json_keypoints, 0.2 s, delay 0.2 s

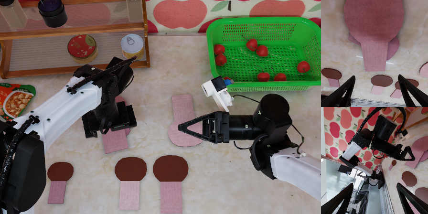R 282 -55 229, 1 100 -1, 41 -1 -91, 93. L 350 136 70, 0 0 -100, 26 -97 0, 91. Camera 0 1 848, 48 0 -88, -1 -100 0
{"right": {"points": [281.0, -175.2, 230.2, 258.6, -54.5, 280.7, 305.1, -55.9, 177.3]}, "left": {"points": [349.9, 135.4, 190.3, 363.9, 81.8, 70.1, 335.3, 189.6, 70.5]}}

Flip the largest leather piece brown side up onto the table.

{"right": {"points": [281.4, -175.1, 229.2, 259.0, -54.5, 279.8, 305.2, -55.8, 176.4]}, "left": {"points": [351.3, 136.2, 178.5, 365.6, 81.6, 58.5, 336.7, 190.6, 58.4]}}
